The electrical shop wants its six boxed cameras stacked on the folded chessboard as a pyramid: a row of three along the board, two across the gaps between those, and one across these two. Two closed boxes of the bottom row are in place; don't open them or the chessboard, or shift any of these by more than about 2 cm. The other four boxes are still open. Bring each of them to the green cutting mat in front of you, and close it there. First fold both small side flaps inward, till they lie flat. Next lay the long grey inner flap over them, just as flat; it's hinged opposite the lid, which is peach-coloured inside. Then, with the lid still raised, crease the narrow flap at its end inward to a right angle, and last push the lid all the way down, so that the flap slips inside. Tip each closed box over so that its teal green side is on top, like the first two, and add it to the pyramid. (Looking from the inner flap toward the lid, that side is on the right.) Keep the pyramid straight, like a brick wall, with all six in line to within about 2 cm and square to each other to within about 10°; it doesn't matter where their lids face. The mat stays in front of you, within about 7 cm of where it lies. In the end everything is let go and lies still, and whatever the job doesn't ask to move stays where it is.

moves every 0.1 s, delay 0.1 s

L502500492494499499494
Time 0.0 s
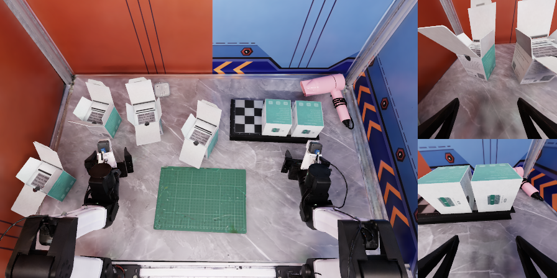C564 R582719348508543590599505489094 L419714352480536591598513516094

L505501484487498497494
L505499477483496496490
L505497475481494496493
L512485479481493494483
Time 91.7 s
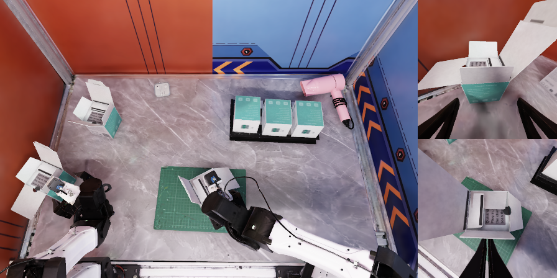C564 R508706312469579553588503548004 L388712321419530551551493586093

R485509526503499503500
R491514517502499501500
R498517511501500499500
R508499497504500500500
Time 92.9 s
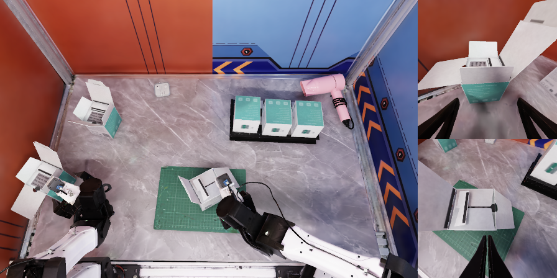C564 R516708310466572560588502547004 L388712321419530551551493586093

R505491500506499503500
R506493500506499503500
R505493500506499503500
R502492502505500502500
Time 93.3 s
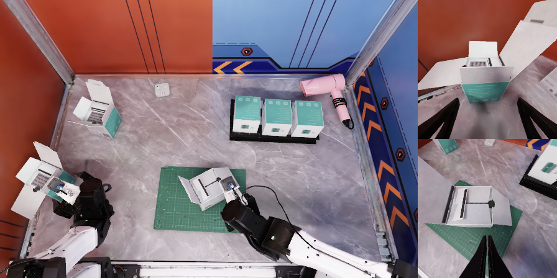C564 R518709309465570562588502548004 L388712321419530551551493586093

R499491504504500502500
R498490504504500502500
R498491504504500502500
R498491504504500502500
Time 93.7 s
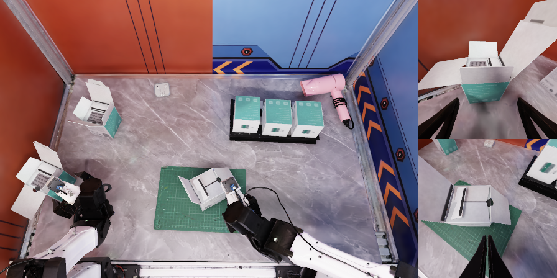C564 R518709309465570562588502548004 L388712321419530551551493586093

R498492503503500501500
R499494502
R499496501
R499497500
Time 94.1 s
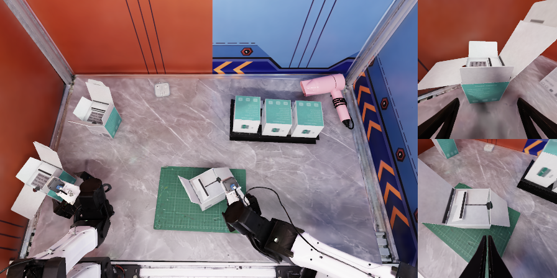C564 R518707310464568564588501548004 L388712321419530551551493586093

R499497500
R499497500
R499498500
hold
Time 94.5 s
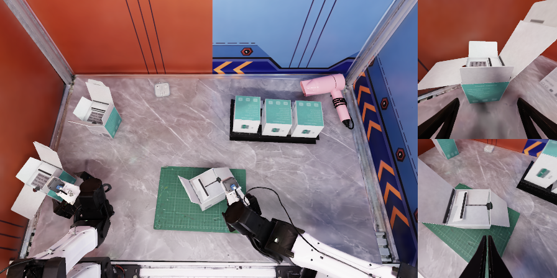C564 R518707310464567564588501548004 L388712321419530551551493586093

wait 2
R499503507503500504500
R500508513506500507500
R499511516509499510500
R499513516511499511500
R499515516514498513500
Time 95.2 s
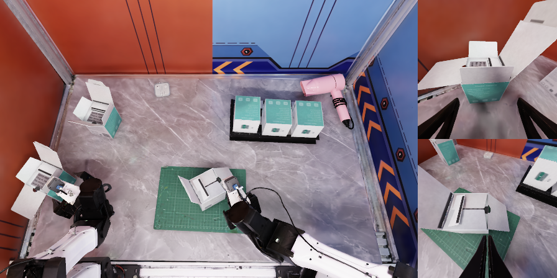C564 R518709313460560569588503547004 L388712321419530551551493586093

R502520517516498515500
R509529512511498509500
R511530506506498505500
R505516504504498504500
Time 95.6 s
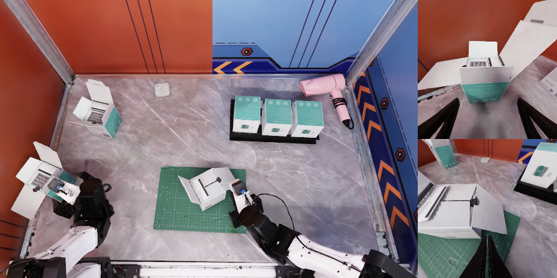C564 R523721316458552574588503547004 L388712321419530551551493586093

R507521501502499502500
R513531499500499499500
R516533497498499497500
R510518496500499499500
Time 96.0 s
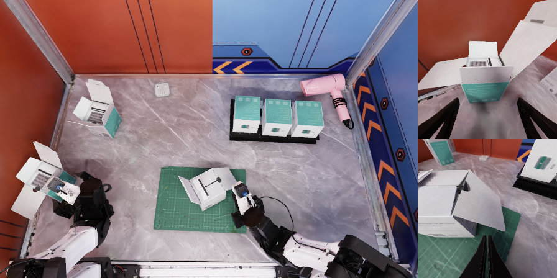C564 R526730316460553575588500547004 L388712321419530551551493586093

R500498498503498503500
R490494509504497505500
R486499519502497504500
R485509523499497501500
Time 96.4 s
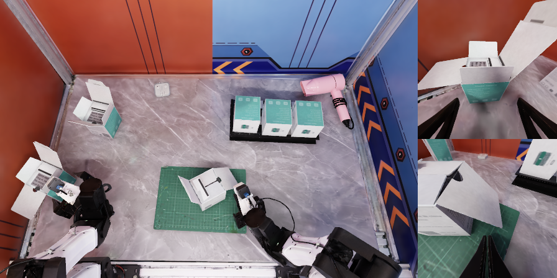C564 R524729319458550576588501548004 L388712321419530551551493586093

R487514524497497498500
R498507513496496497500
R508500504495496496500
R516494499494497496500
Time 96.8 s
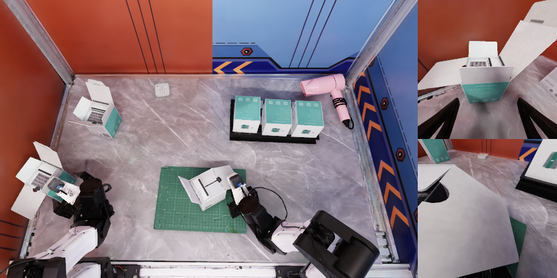C564 R522729326459551575588500548004 L388712321419530551551493586093

R518491498493498496500
R517488497493499496500
R516488495492500495500
R511482494493501496500
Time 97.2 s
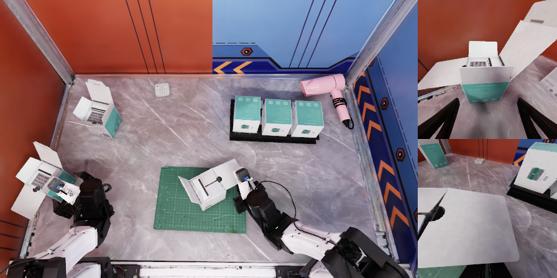C564 R526720328460551576588500547004 L388712321419530551551493586093

R508477494494502497500
R500474493496503499500
R493472491497505500500
R483486484495504498500
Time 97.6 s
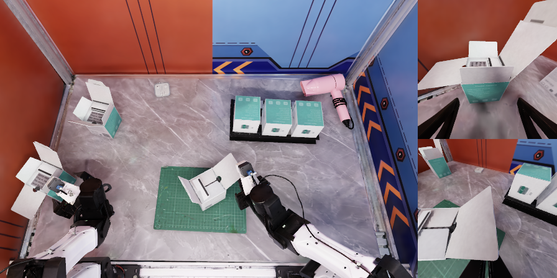C564 R524705327460549577589501546004 L388712321419530551551493586093

R478500478492503496500
R476506478487502492500
R475507481482503490500
R483507488483504490500
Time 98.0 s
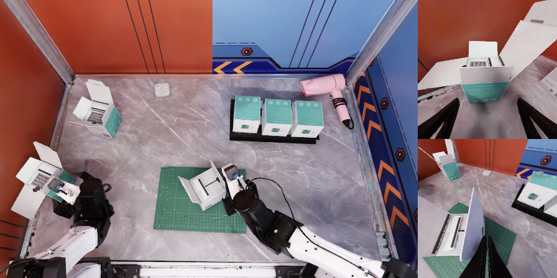C564 R513701321459555573588501548004 L388712321419530551551493586093

R481516488482502491500
R480530487480501490500
R482533488482500491500
R487533496484501493500
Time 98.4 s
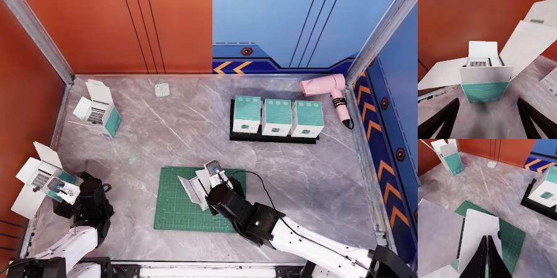C564 R504701320463566565588502548004 L388712321419530551551493586093

R493531503485502494500
R494528505489503496500
R496525503493503497500
R508513489498503498500
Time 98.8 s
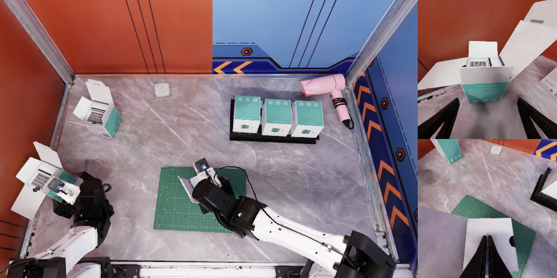C564 R500707321466573560588502547004 L388712321419530551551493586093

R516501478501503498500
R520492473504504500500
R522485472506505501500
R519484476508506502508
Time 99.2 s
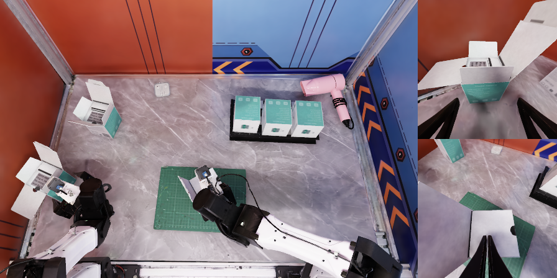C564 R502702314464568564588502547004 L388712321419530551551493586093

R517487477508506501508
R513490475508505502514
R510488475508504503509
R497483481507504507510
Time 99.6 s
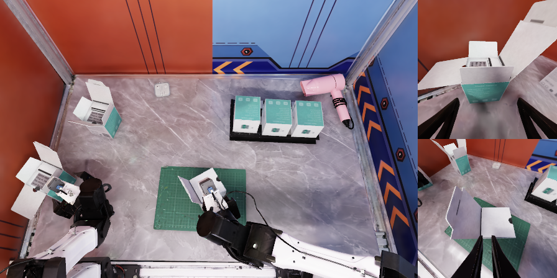C564 R502693305460559570588503548019 L388712321419530551551493586093

R484477488506504511506
R480479491505503510509
R476476490504500510506
R484486493503500506500
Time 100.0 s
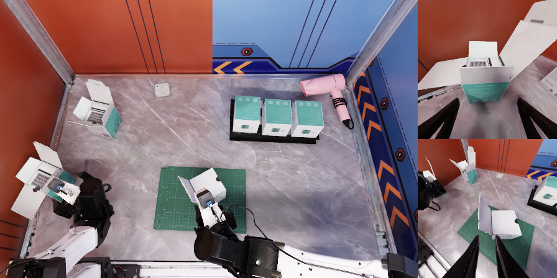C564 R496685299454550573587508549029 L388712321419530551551493586093

R492496498501501503500
R498504502
R499506503
R499506503
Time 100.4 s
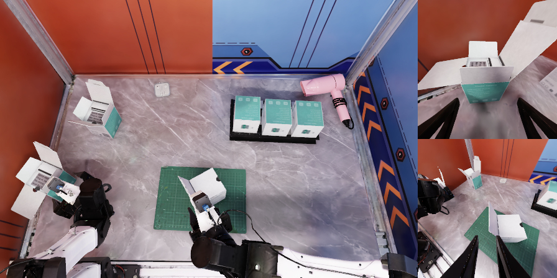C564 R494683298452548573586510550029 L388712321419530551551493586093

R499506502
R499506502
R500504502
R501502501
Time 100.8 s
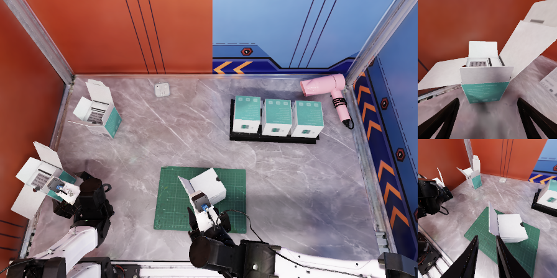C564 R494684299453548574587510549029 L388712321419530551551493586093

R501502501
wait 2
R501502500
R501502500
R501502500
R501502500
R501502500
R501502500
R491502511501498500500
R480501522501496501500
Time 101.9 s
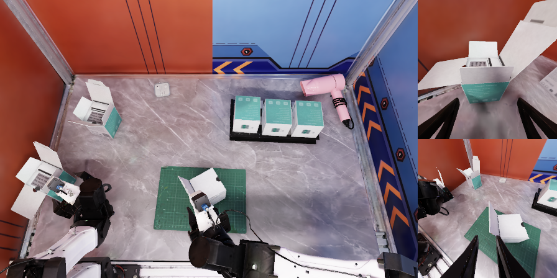C564 R493684299453548574587511549029 L388712321419530551551493586093

R480501521501495501500
R479501523500496502495
R477496525499496505495
R484495522498499507478
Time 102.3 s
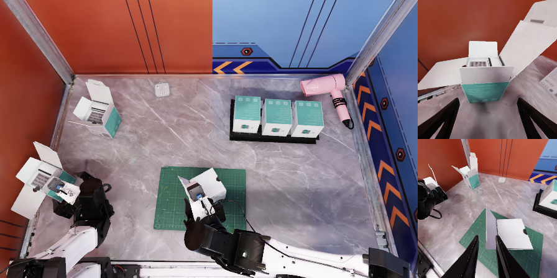C564 R490689308454549574587509548025 L388712321419530551551493586093

R492494514497499508481
R494490503498498507491
R494490499498497506500
R491489497496497512500
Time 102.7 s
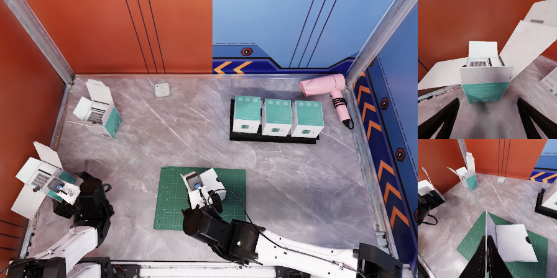C564 R490690312455549574588511546004 L388712321419530551551493586093

R488487496493497518500
R485486495491497523500
R483485493490496525500
R482486492488495528500
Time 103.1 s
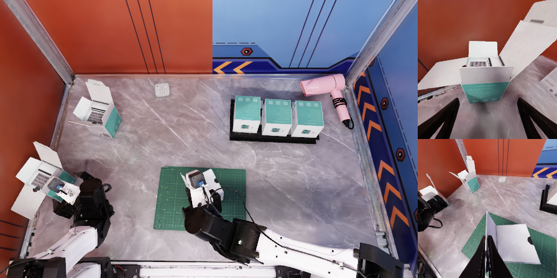C564 R488690312450547573587524544004 L388712321419530551551493586093

R482487490487495530500
R484487490486495531500
R485487490486495532500
R486486491486495532500
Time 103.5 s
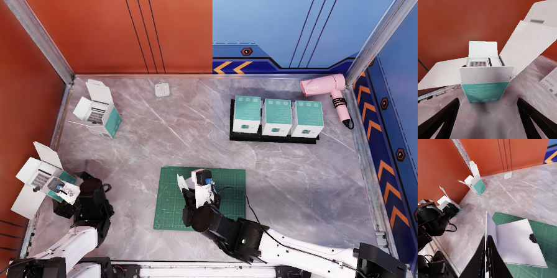C564 R486691311440542568579548539004 L388712321419530551551493586093

R486485491487495532500
R486483491487494533500
R486480492488494534500
R489488493489495528500
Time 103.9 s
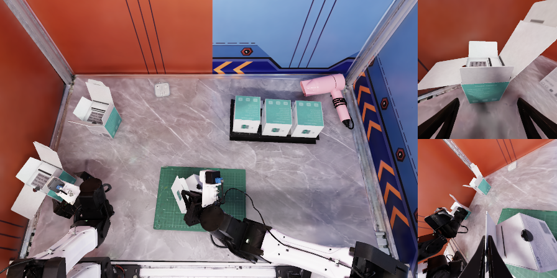C564 R485695310432536564565569531004 L388712321419530551551493586093

R492496494491496521500
R492494494494496515500
R492493495496496511500
R492491495498495508518
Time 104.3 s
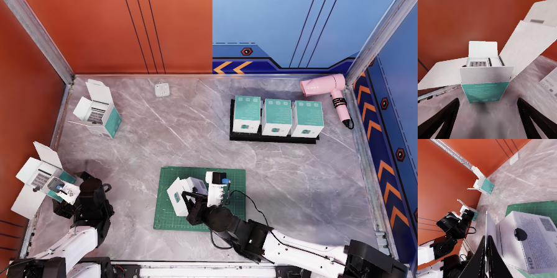C564 R485696310428531562556579526004 L388712321419530551551493586093

R492490495499495507518
R493492496500496505512
R495495497500496503500
R496497496499497502500
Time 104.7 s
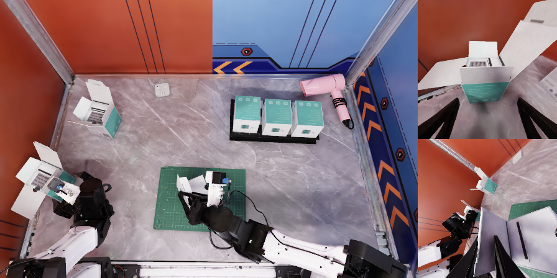C564 R483694309426528561552582526022 L388712321419530551551493586093

R497498497500497501500
R497498498
R509502489502500494500
R521506480505502487500
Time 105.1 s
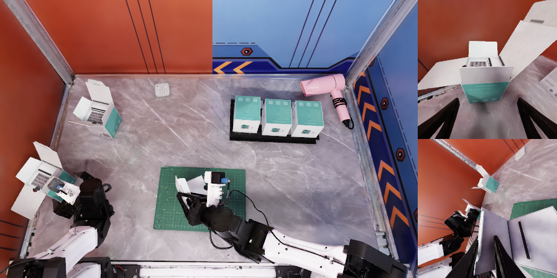C564 R483694308424527559550582527022 L388712321419530551551493586093

R524507481505503486500
R527504476507503484500
R530501475509504483500
R528503478509504483500
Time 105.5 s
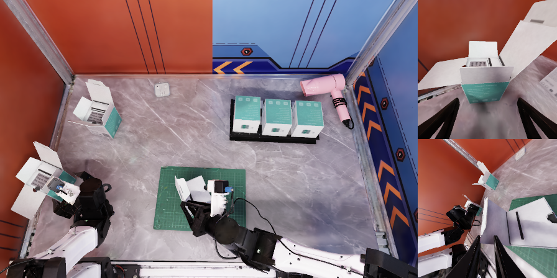C564 R487693299425531558556577531022 L388712321419530551551493586093

R518510487509503481495
R508522498509503479495
R502531500509502475492
R497529499510501475494
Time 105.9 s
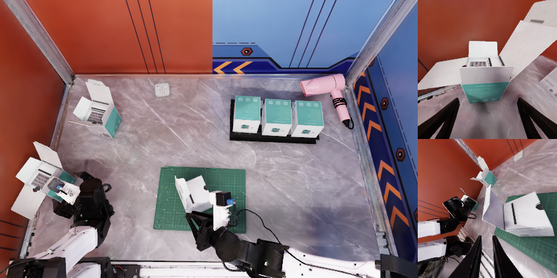C564 R489697294429538559566566537016 L388712321419530551551493586093

R496521499510501478493
R497514501510502481500
R499511502510502483500
R500508502508502486500
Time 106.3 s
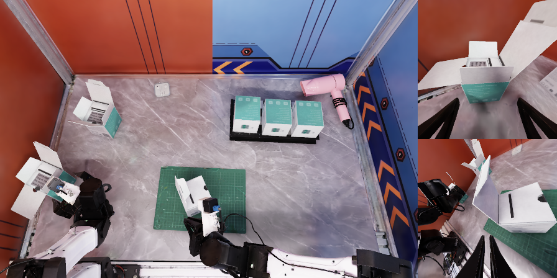C564 R486704293434547559575552541009 L388712321419530551551493586093

R500506502507502488500
R499504502506502490500
R499503501506502491500
R499503501505502492500
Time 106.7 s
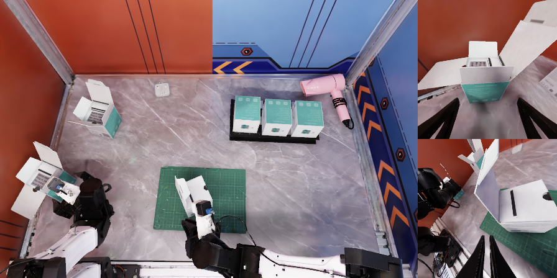C564 R485707292437550560577546543009 L388712321419530551551493586093

R499503501505501492500
R500501502505502493500
R501499502505502494500
R503497503505502494500
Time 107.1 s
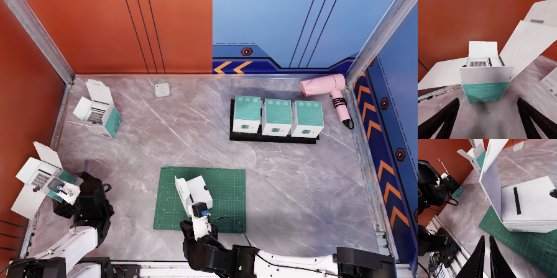C564 R484708291438551559578544544009 L388712321419530551551493586093

R504496504505502495500
R504496504505503495500
R504497504504503495500
R503497503503502496500
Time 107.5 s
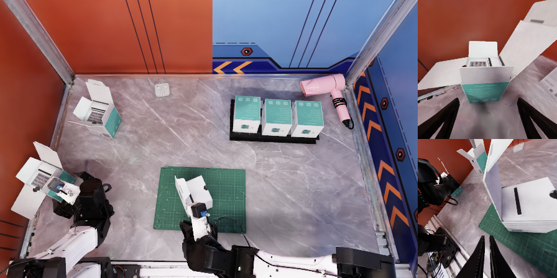C564 R484707292439551561579542545009 L388712321419530551551493586093

R503500502502502497500
R503502501501501497500
R502501500
hold
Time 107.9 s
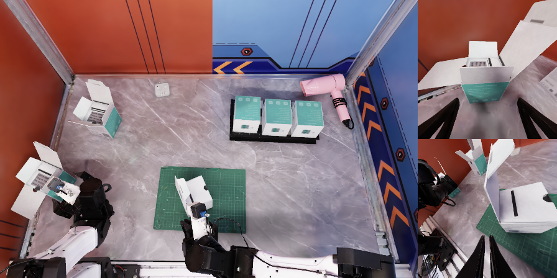C564 R485707292442552563581538544009 L388712321419530551551493586093

hold
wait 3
R500494503497501508500
R501488506494503515500
R501484506492503520500
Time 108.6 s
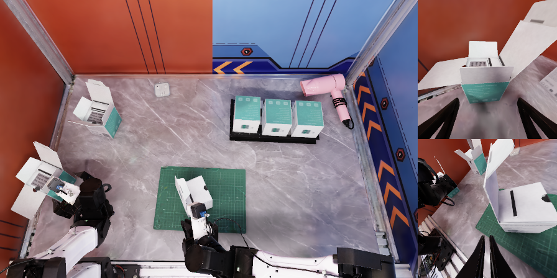C564 R484707292441551562581540544009 L388712321419530551551493586093

R501482504490503523500
R503479504489503525500
R505478504489503527500
R508477505488503528506
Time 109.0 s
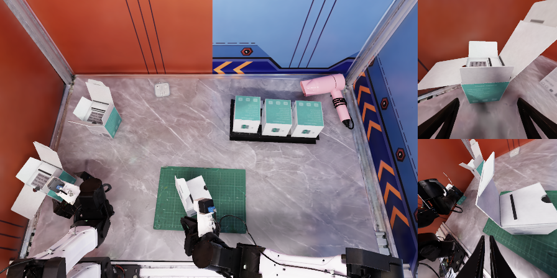C564 R485703294435544562573557537009 L388712321419530551551493586093

R508476505488503529506
R508475505488503529508
R508475505489503529505
R509475504489503529507
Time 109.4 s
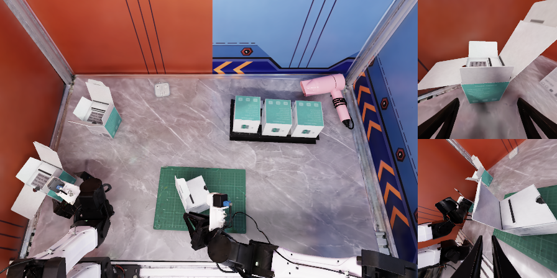C564 R488697296429533562559576527018 L388712321419530551551493586093

R509474504489503529505
R510474505489503529506
R510473505489503529500
R509481504491502523507
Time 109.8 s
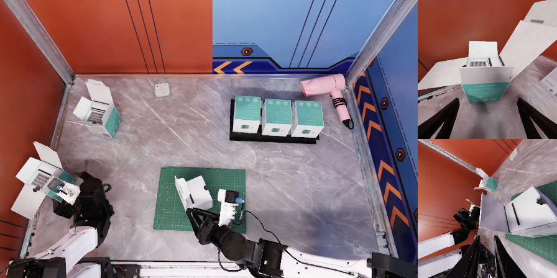C564 R490692297426521563540590517025 L388712321419530551551493586093

R508488502493502517505
R506493501496501512500
R505496500497500508500
R505496500498500506500
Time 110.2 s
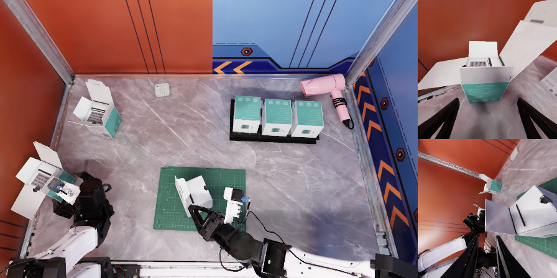C564 R491690298425516564531594512029 L388712321419530551551493586093

R505497500499499505500
R505497501499499505500
R505497500499499504500
R503497500499499504500
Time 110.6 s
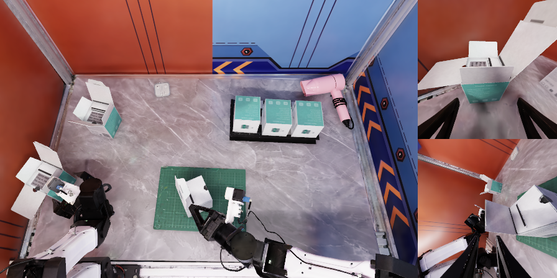C564 R492690298425515565529595511029 L388712321419530551551493586093

R501497499
hold
hold
hold
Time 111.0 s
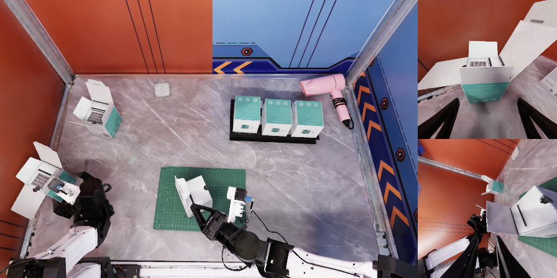C564 R492689298424513564526596511029 L388712321419530551551493586093

hold
R491500509502498498500
R483500518503495496500
R479502530503498495495
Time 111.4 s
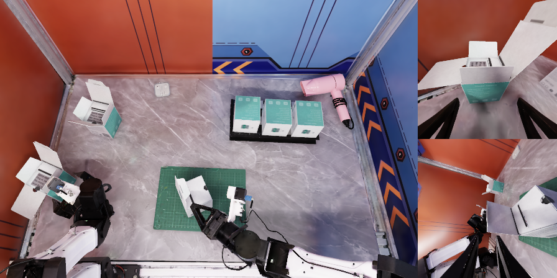C564 R492690301424514563527596511029 L388712321419530551551493586093

R477498536503500495495
R482494524503500497500
R488493512503499499481
R492495502503498499481
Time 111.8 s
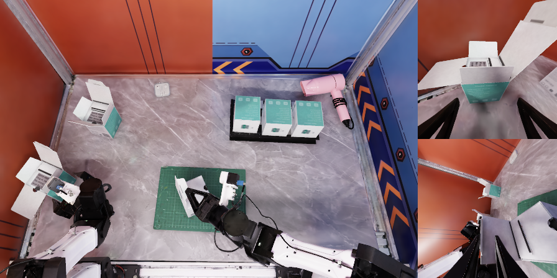C564 R488690310425516565530595511015 L388712321419530551551493586093

R494497501503498499491
R495498502
R495499502
R496499502
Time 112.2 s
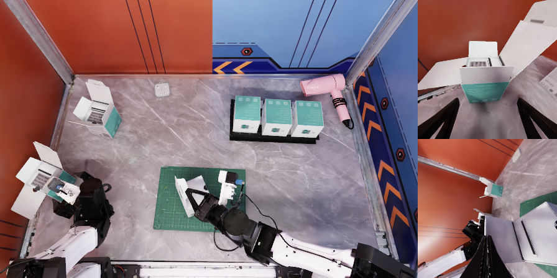C564 R487690309424515563530595513003 L388712321419530551551493586093

R497500502
hold
R493499499500502500500
R487498496500503501500
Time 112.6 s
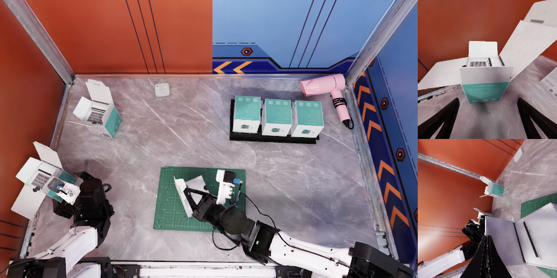C564 R486689310424515563531594514003 L388712321419530551551493586093

R481499493500503501500
R479500489
R478501488499501502500
R478504487499500501500
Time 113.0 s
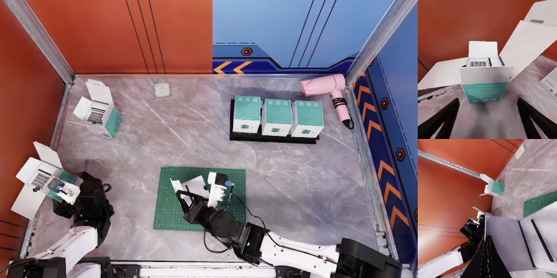C564 R479690308424516563532594515003 L388712321419530551551493586093

R486503490
R493501494
R499499497499502503520
R500499498499502503520
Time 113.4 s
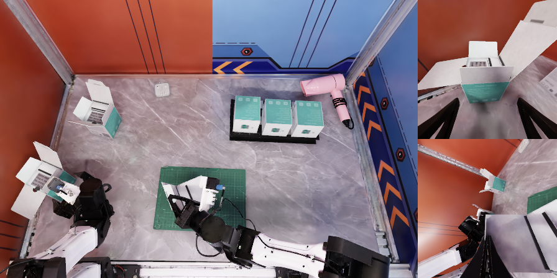C564 R475691306424517563533593515011 L388712321419530551551493586093

R500499498498501502511
R500499497
R500499497
R500499498
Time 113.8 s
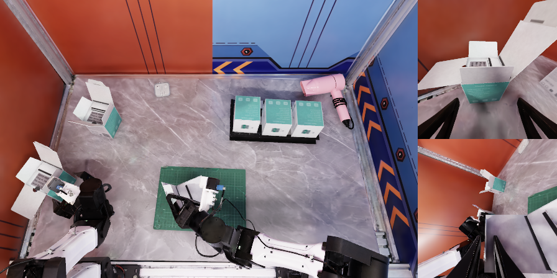C564 R475691306424516563531594514022 L388712321419530551551493586093

R511503489501503494500
R522507480504504487500
R524508480504504486500
R528508476506503484500
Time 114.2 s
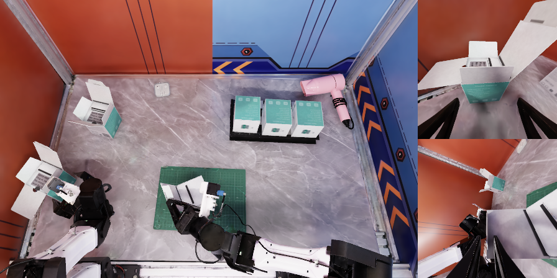C564 R477690299425518564535593515022 L388712321419530551551493586093

R529512474507502481500
R525515477506500482500
R516519487507499479500
R507525497508500476500
